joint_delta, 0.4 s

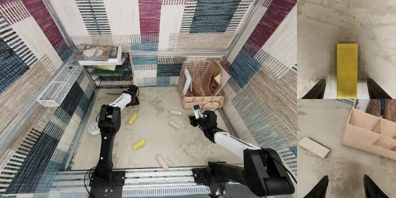R joints 3 74 27 14 -3 -14, 362 -284 86, 82 9 -56, 22 -96 17, 58. L joints -15 135 110 -42 -11 -25, 537 196 20, 40 9 -91, 21 -98 -1, 69. Camera -43 58 797, 63 -1 -78, -3 -100 -1

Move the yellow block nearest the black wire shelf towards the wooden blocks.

R543495582319494455499 L500500500504500500495
